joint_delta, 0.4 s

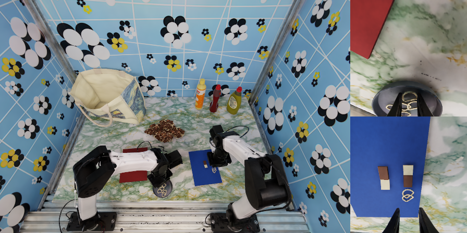R joints 12 89 53 -54 0 4, 244 -256 55, -1 0 -100, 13 -99 0, 25. L joints -60 111 70 -51 0 -98, 170 21 18, -2 4 -100, 63 -78 -4, 20. Camera -120 -60 886, 63 1 -77, 1 -100 -1

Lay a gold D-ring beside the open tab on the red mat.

R500500500500500500499 L498473527466503497490
